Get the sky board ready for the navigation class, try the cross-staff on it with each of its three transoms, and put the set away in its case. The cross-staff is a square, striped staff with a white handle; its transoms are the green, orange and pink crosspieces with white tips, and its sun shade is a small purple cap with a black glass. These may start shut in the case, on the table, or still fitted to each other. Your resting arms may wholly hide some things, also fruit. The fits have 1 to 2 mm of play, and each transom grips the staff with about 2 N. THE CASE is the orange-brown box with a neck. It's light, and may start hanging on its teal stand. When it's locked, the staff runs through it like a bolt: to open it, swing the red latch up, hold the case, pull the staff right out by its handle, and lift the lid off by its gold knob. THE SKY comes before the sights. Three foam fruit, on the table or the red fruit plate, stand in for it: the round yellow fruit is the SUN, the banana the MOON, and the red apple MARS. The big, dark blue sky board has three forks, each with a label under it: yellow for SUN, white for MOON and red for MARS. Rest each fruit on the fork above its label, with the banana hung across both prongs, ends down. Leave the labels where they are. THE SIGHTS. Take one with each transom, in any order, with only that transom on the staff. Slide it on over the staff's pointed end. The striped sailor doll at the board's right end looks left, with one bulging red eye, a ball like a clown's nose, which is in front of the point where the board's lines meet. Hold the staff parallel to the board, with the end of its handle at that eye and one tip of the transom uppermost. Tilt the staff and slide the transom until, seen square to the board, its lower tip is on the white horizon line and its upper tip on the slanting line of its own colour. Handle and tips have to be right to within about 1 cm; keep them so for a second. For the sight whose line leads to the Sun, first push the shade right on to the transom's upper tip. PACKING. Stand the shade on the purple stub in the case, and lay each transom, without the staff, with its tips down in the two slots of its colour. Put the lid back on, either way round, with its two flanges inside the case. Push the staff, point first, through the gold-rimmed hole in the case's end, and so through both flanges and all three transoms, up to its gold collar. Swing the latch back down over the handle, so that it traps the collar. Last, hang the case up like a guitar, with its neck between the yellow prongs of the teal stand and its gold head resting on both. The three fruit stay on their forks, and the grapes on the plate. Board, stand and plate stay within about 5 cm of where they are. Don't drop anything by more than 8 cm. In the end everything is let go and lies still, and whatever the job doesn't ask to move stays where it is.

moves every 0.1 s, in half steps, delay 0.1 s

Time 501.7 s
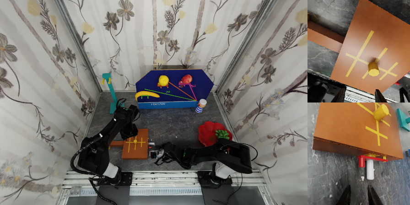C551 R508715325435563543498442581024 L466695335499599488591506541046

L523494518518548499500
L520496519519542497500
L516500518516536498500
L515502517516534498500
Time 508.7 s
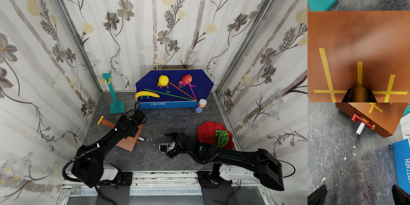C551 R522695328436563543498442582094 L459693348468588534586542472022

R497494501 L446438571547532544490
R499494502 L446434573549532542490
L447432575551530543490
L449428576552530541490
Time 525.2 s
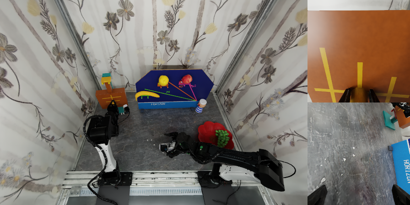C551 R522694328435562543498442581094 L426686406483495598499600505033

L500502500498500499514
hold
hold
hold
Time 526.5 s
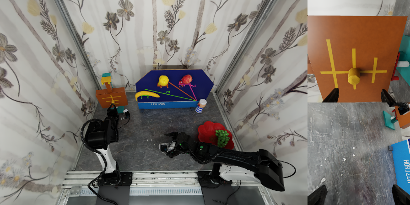C551 R522694328435562543498442581094 L428686394483501598500600499074

L505476474
L503498477489498500521
L503510482485498500521
L503502477487498501512
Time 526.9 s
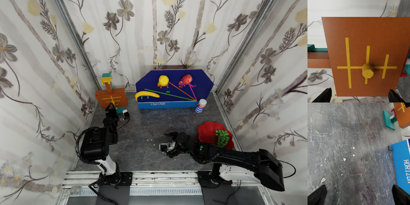C551 R522694328435562543498442581094 L429682390483502598500600498088

L502492479491500501500
L501496481491500501500
L501504483491500501500
L501504483491498501500
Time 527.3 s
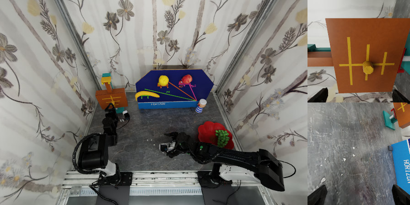C551 R522694328435562543498442581094 L430680387483505598500600495094

L500500485491498501500
L500500489493500501500
L500500494
L499506497
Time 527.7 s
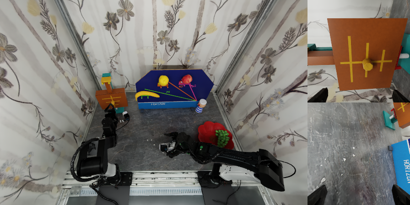C551 R522694328435562543498442581094 L430679384483508598500600492094

L498506499
hold
hold
hold
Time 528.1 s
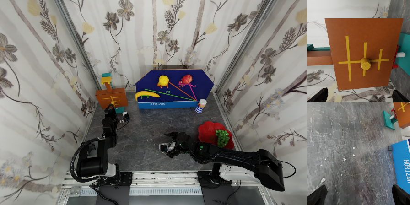C551 R522694328435562543498442581094 L430680384483510598500600490094

hold
hold
hold
hold
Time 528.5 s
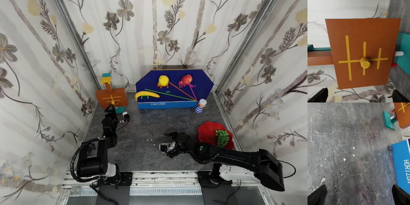C551 R522694328435562543498442581094 L430680384483510598499599490094

hold
hold
hold
hold
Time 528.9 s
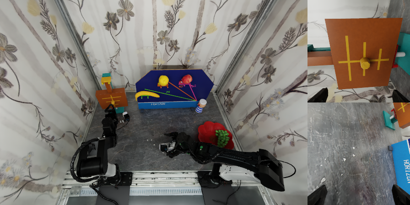C551 R522694328435562543498442581094 L430680384483510598499599490094

hold
hold
hold
hold
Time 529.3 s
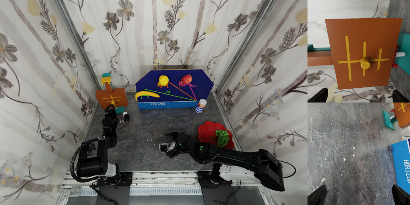C551 R522694328435562543498442581094 L430680384483510598499599490094

hold
hold
hold
hold
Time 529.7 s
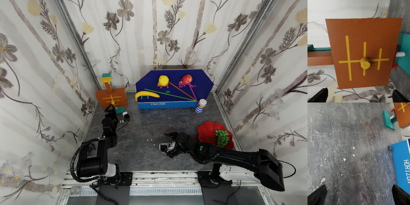C551 R522694328435562543498442581094 L430680384483510598499599490094

done
